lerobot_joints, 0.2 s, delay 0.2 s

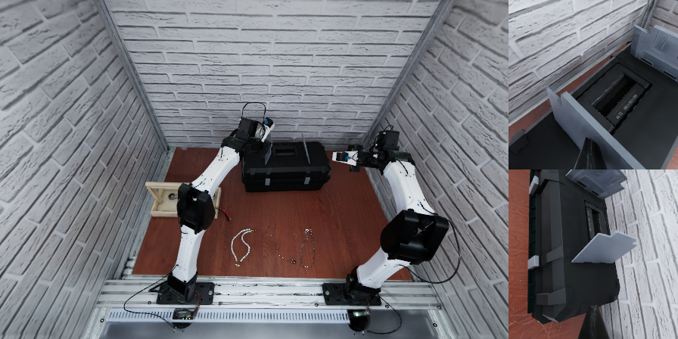R joints -12 98 95 -47 -49 -97, 443 -272 281, 57 65 -51, 71 -8 70, 0. L joints -25 127 127 -36 13 10, 537 3 256, 61 -56 -56, -68 -74 -1, 0. Camera -119 65 891, 63 -1 -78, 0 -100 1
{"right_j1.pos": -11.7, "right_j2.pos": 98.2, "right_j3.pos": 94.6, "right_j4.pos": -47.3, "right_j5.pos": -49.3, "right_j6.pos": -97.4, "right_grip.pos": 0, "left_j1.pos": -25.5, "left_j2.pos": 126.6, "left_j3.pos": 127.1, "left_j4.pos": -36.0, "left_j5.pos": 13.4, "left_j6.pos": 10.4, "left_grip.pos": 0}

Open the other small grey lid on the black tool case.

{"right_j1.pos": -11.7, "right_j2.pos": 98.2, "right_j3.pos": 94.6, "right_j4.pos": -47.3, "right_j5.pos": -49.3, "right_j6.pos": -97.4, "right_grip.pos": 0, "left_j1.pos": -23.4, "left_j2.pos": 119.9, "left_j3.pos": 116.6, "left_j4.pos": -35.0, "left_j5.pos": 14.3, "left_j6.pos": 11.4, "left_grip.pos": 0}
